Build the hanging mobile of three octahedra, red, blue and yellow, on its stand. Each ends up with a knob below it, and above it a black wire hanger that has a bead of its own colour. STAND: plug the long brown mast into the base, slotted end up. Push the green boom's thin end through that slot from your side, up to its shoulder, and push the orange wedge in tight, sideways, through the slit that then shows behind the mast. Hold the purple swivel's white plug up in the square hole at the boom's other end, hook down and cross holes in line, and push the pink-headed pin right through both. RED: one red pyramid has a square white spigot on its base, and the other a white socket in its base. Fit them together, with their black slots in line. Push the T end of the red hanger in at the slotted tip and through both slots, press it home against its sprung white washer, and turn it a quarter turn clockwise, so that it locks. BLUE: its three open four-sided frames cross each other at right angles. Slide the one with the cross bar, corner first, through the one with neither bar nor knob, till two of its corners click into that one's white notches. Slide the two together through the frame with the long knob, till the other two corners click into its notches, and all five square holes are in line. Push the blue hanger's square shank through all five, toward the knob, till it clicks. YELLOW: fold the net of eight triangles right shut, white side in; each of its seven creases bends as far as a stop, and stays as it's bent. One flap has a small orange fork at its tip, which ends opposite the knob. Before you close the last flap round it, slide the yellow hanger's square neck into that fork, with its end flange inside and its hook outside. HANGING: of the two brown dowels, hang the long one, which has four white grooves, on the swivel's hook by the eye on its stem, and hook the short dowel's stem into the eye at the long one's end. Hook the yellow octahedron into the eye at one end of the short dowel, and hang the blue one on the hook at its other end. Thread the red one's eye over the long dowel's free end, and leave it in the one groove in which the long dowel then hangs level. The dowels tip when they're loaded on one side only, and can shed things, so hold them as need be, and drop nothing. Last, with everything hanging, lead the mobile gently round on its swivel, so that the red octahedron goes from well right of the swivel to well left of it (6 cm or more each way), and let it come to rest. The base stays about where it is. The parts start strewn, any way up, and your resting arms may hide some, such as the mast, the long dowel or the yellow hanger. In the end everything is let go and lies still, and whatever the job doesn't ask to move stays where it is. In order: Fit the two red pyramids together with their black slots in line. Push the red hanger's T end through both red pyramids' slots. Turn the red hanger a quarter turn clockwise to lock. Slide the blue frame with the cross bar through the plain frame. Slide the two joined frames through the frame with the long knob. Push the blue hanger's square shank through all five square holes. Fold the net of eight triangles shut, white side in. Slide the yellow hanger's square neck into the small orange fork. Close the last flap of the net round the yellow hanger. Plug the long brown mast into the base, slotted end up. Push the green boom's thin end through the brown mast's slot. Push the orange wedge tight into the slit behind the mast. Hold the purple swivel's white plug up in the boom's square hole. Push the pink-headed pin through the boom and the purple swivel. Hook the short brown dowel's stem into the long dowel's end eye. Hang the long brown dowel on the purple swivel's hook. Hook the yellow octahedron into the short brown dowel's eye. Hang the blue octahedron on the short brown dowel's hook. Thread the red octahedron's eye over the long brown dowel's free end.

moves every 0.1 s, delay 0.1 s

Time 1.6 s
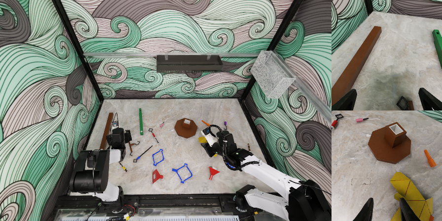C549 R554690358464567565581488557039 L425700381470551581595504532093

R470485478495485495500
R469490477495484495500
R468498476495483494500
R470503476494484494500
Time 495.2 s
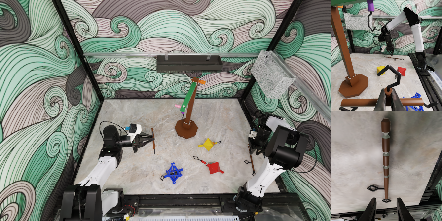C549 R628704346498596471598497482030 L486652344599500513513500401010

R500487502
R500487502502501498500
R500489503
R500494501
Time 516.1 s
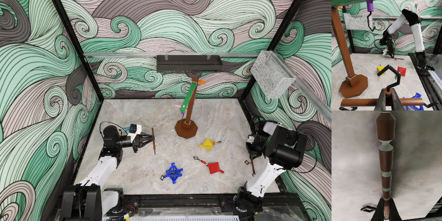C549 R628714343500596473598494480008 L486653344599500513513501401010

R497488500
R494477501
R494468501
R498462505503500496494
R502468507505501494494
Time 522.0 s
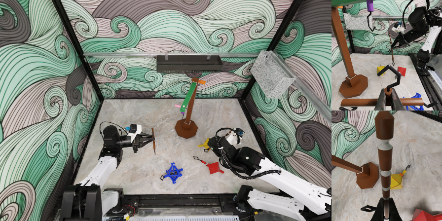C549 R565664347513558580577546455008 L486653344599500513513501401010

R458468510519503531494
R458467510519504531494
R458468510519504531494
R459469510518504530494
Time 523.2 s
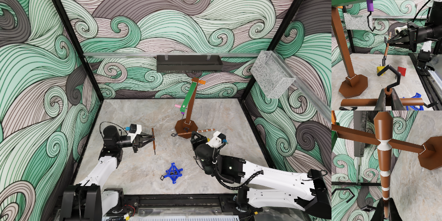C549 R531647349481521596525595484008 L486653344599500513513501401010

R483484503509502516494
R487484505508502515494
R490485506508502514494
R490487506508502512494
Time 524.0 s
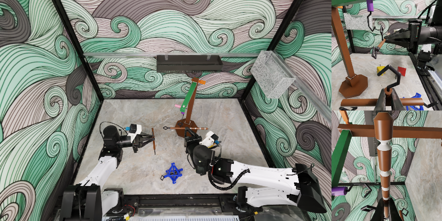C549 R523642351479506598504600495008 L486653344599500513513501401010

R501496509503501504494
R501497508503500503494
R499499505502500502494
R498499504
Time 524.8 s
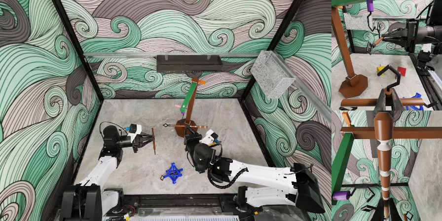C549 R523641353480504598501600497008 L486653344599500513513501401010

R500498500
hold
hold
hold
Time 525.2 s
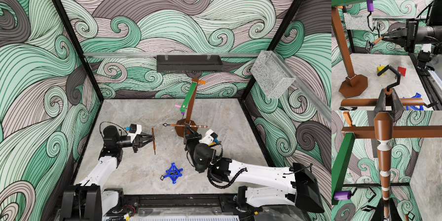C549 R523641353480502598500600498008 L486653344599500513513501401010

hold
R501500502500499500494
R501499505501497501494
R502499507501497501494
R503497507501497502494
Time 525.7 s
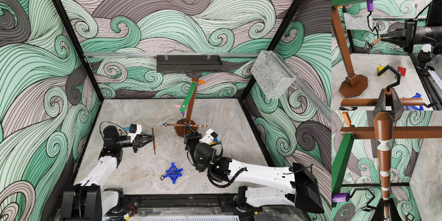C549 R524641354479502598501600498008 L486653344599500513513501401010

R501495504501498502494
R502495504
R502495504
R502495503
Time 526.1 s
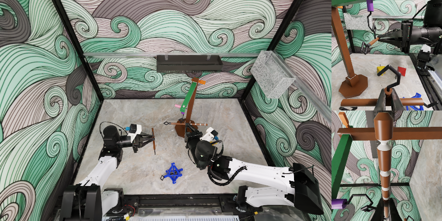C549 R524642356478502598500600498008 L486653344599500513513501401010

R501495500
R500496499
R500496499
R501496499
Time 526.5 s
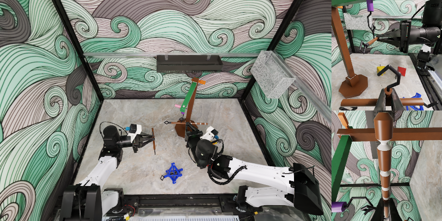C549 R524642357478502597500600498008 L486653344599500513513501401010

R501496499
R501496499
R501496499
R501497499
R501497499
hold
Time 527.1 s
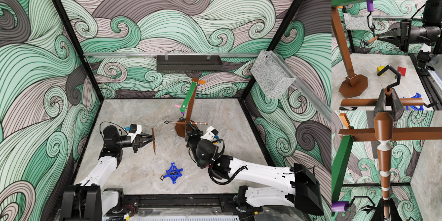C549 R525641357478501597499600498008 L486653344599500513513501401010

hold
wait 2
R500503501 L508499501
R501505502 L516498502
R501507504 L523498503500499499491
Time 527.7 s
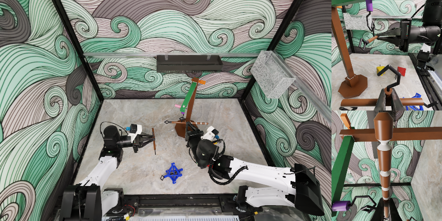C549 R525640357478501597499600499008 L487653343599500512512501401010

R501508505499500499494 L525498507
R500508505500498499494 L525497511500496498491
R499508504500495499494 L524496512500495498491
R499508503500496499494 L516494512502495498491
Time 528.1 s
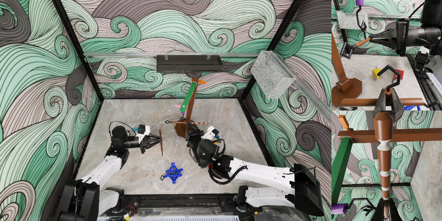C549 R526642358477501597499600498008 L496654343600500509509498400010

R498504502501494500494 L514491512503495498491
R498500501501493501494 L512490512504496498491
R499500501501493500494 L514490511504497498491
R498500500501494500494 L510490510504497498491
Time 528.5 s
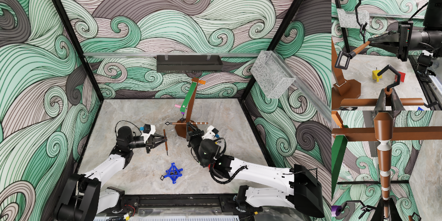C549 R526644359472502596500600498008 L501654344599500511511497401010

R497501500501494500494 L506490512504497498491
R497501501501493500494 L502489513504497498491
R498501502500492500494 L501489515504498498491
R498501501500494499494 L500489512504498498491
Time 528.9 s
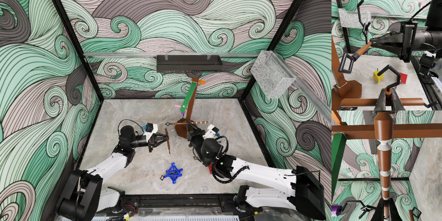C549 R526644359467501595500600499008 L503655346599500512512496401010

R497501500500493499494 L500489512504498498491
R496502500500493499494 L499489512505499498491
R498503500500494499494 L499490512505499499491
R498503500500496499494 L498490509504499499491
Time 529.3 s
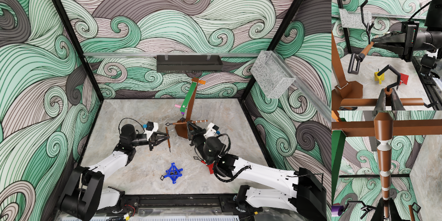C549 R526644360462501593499600499008 L503654348599500513513496401010

R497502499 L498490506504499499491
R498501500 L498492505504499499491
L498491505504499499491
L499492505504499499491
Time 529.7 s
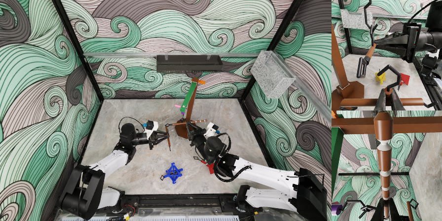C549 R525644360460501592500600499008 L503654349599500513513497401010

L499492505504499499491
L500495503
L500498502
hold
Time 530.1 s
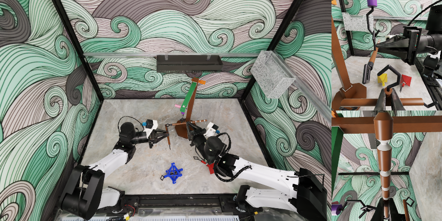C549 R525644360459501591500600499008 L503652350599498514514499401010

hold
hold
hold
hold
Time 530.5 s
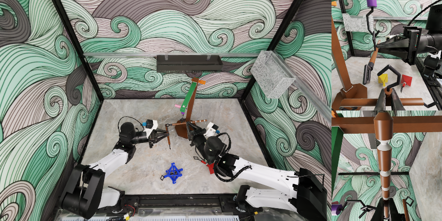C549 R525644360459501591500600499008 L503652350599498514514500401010

L500501501
L500501502
L500502505
L500501506
L499501508
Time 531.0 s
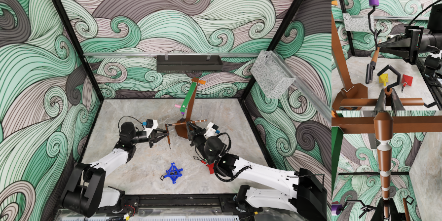C549 R525644360459501591500600499008 L503652351599498514514500401010

L499500507
L499499506
L499499504
L499499504
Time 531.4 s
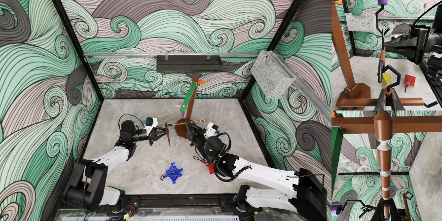C549 R525644360459501591500600499008 L503653354599498515515500401010

L499499503
L499499502
hold
hold
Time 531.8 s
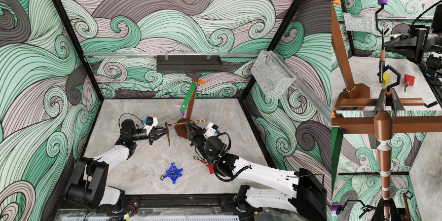C549 R525644360459501591500600499008 L503653354599498513513500401010

L499502503
L499504505500500501491
L499506506500500502491
L500507507
L500507506
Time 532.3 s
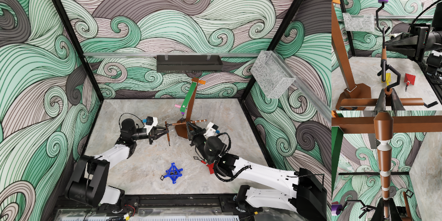C549 R525644360459501591500600499008 L503653355599499512512502401010

L499509505
L499510502498499502491
L500508500
L501507499
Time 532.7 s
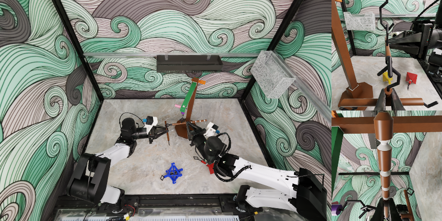C549 R525644360459501591500600499008 L502655357599499513513502401010

L501507499
L501507499497500501491
L501506499497500501491
L501506499497500501491
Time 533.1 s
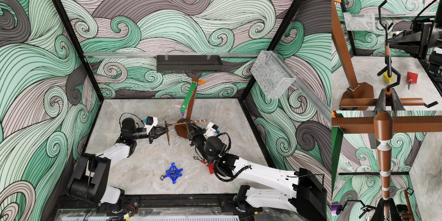C549 R525644360459501591500600499008 L502655357599500513513504401010

L501506499497500501491
L501505499
L500504499
L500503500
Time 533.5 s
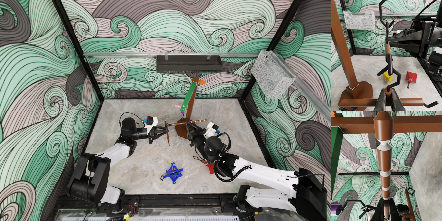C549 R525644360459501591500600499008 L502656357599500513513502401010

L500503500
L500502499
hold
hold
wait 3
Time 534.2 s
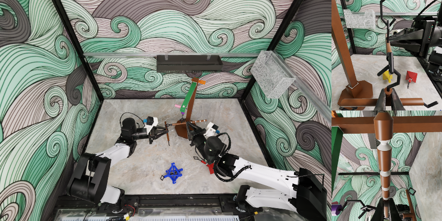C549 R525644360459501591500600499008 L502656357599501513513501401010

hold
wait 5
R500499500500500500526
R500500500500500500526
R500499500500500500519
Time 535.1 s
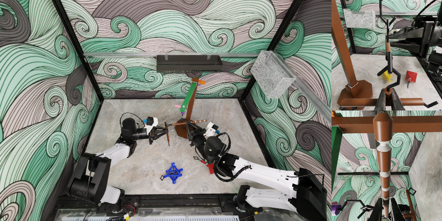C549 R525644360459501591500600499023 L502657357599501513513501401010

hold
hold
hold
hold
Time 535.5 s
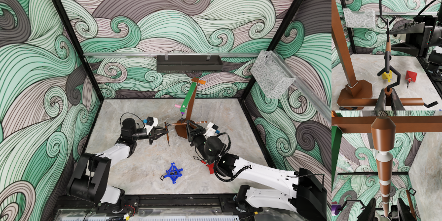C549 R525644360459501591501600499032 L502657357599501513513500401010

hold
R503499493 L500497501
R505499487 L501496501
R510499481 L501496501
R513500477 L500496501
R517505479498502500500 L501497500
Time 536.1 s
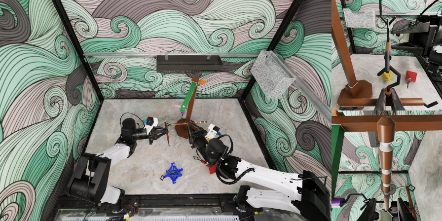C549 R526644356458501591500600499032 L502657357599501513513500401010

R520510481496502499500 L502498499
R527522490491502497500 L502498499
R531532496486502495500 L502499499
R529535500485501495500 L502499498
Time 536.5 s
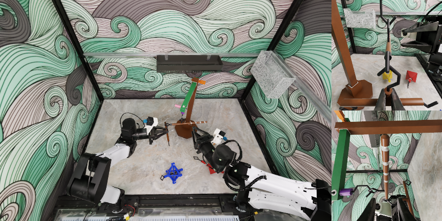C549 R532645350458503591500600497032 L502657357599501513513500401010

R529541502482500494500 L501500498
R528546501480499493500 L501501498
R527545500480498493500 L501501497
R527546499479497493500 L502502497500501500491
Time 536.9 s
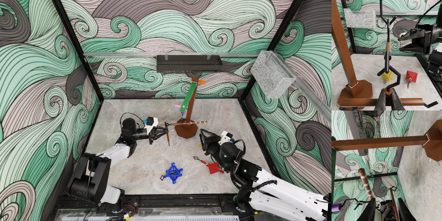C549 R543653352461518590504598482032 L502657357599501513513500401010

R527547499478496493500 L502502497
R520540498481496494500 L502502497
R515537500479495494500 L502503497
R512533502477494494500 L502503496
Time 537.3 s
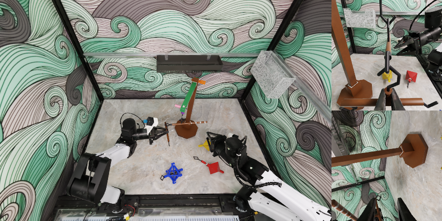C549 R553664353464537585510593464032 L502657357599501513513500401010

R515528507476495494500 L502503496
R514524508476495494500 L501502497
R512521507476494494500 L501501498
R513522505476494494500 L501501498
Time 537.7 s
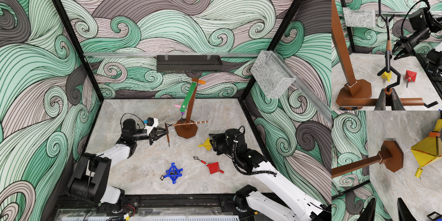C549 R559675357467561572516579441032 L503658356599501513513500401010

R514520506476494494500 L501501498
R516522505476495494500 L501501498
R516523504475495493500
R517523504475495493500
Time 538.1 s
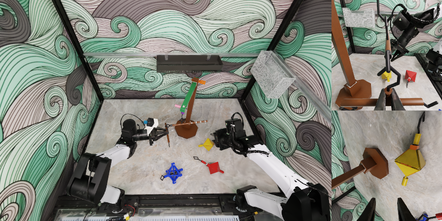C549 R565682361470579554522561424032 L503658356599501513513500401010

R518523503475496493500
R520523502475496493500
R520523501474497493500
R520521499475497493500
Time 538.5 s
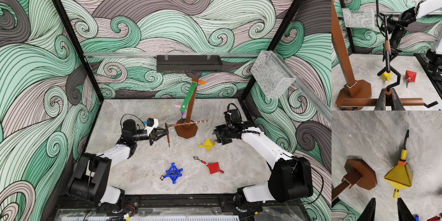C549 R571689366475591533527539412032 L503658356599501513513501401010

R515516496480498495500
R514514492482498495500
R513511491483499496500
R513510494484499496500
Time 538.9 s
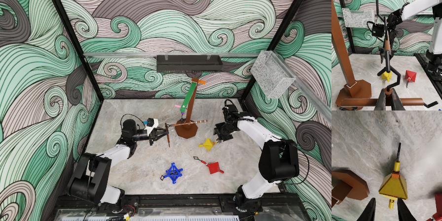C549 R574694368479597515531522407032 L503658356599501513513501401010

R513510494486500496500
R511509492487500496500
R510508491488500496500
R511507492488500496500
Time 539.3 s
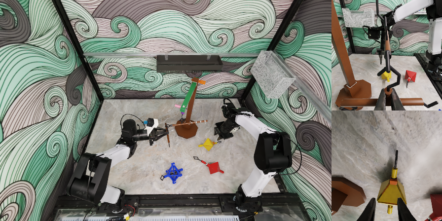C549 R577696370481598506532512406032 L503658356599501513513501401010

R511507493488501496500
R511506492489501496500
R508504491491501497500
R507503489492501497500
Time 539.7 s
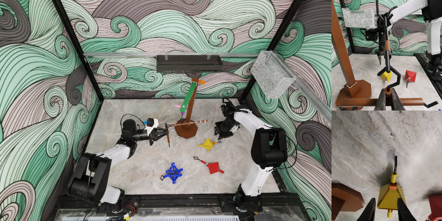C549 R578698371483599500533506406032 L503658356599501513513501401010

R506501490494501498500
R505502491494501498500
R505502491494501498500
R505502491494501498500
